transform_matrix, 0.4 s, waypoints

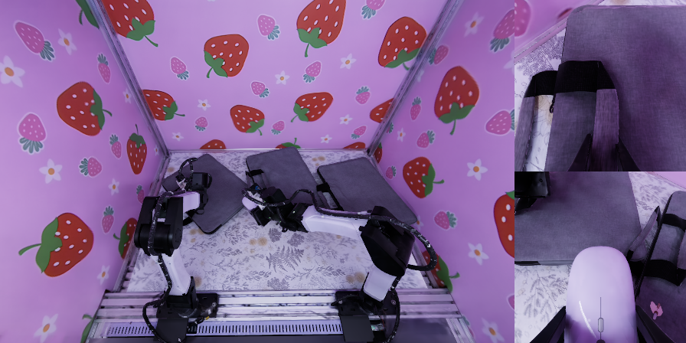R 317 66 122, 54 52 -66, 69 -72 0, 58. L 420 371 47, 49 49 -72, 69 -72 -2, 19. Camera -123 63 879, 64 0 -77, -1 -100 -1
right matrix: 0.474 0.692 0.544 0.317 0.458 -0.721 0.519 0.066 0.752 0.003 -0.660 0.122; gripper: 0.058
left matrix: 0.523 0.694 0.494 0.420 0.489 -0.719 0.493 0.371 0.698 -0.016 -0.716 0.047; gripper: 0.019

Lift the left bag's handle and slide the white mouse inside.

right matrix: 0.474 0.693 0.543 0.317 0.459 -0.721 0.519 0.066 0.752 0.003 -0.660 0.122; gripper: 0.052
left matrix: 0.525 0.694 0.492 0.426 0.489 -0.719 0.494 0.365 0.697 -0.018 -0.717 0.102; gripper: 0.013
